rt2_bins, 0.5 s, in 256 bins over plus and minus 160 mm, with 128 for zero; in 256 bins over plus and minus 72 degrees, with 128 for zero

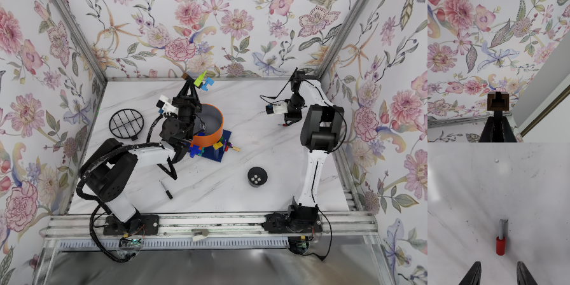R 447 -349 47, 0 -1 -100, 100 -9 0, 35. L 396 76 338, 91 -9 40, -35 35 87, 8. Camera -159 4 903, 50 -1 -87, -1 -100 0

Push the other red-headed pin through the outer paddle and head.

0 128 129 111 129 128 129 157 128 128 128 128 128 128 255
